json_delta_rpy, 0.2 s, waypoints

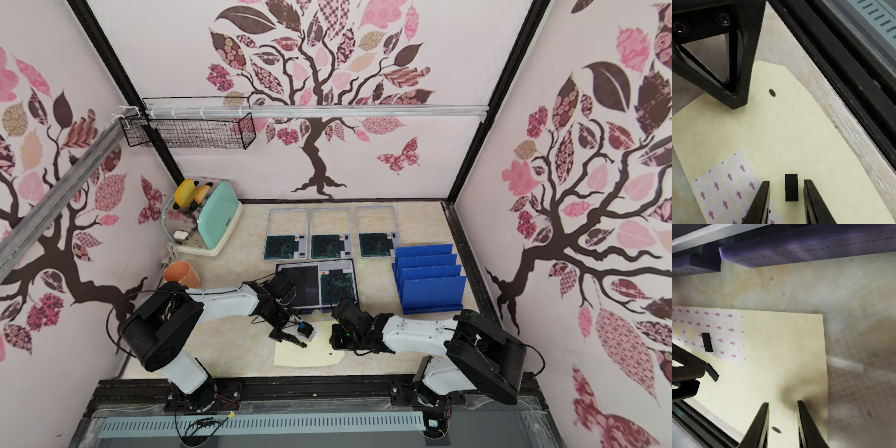R 135 -54 20, 14 49 -86, 8 -87 -49, 19. L 137 43 29, -34 -57 -75, -86 51 1, 23. Camera -127 -62 892, 64 0 -77, -2 -100 -1

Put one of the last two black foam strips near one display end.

{"right": {"position": {"x": 3.9, "y": 5.7, "z": -2.4}, "rotation": {"roll": 1.3, "pitch": -1.0, "yaw": 0.0}, "grip": 0.20}, "left": {"position": {"x": -2.9, "y": 4.2, "z": -14.3}, "rotation": {"roll": 0.8, "pitch": 0.6, "yaw": 0.2}, "grip": 0.24}}
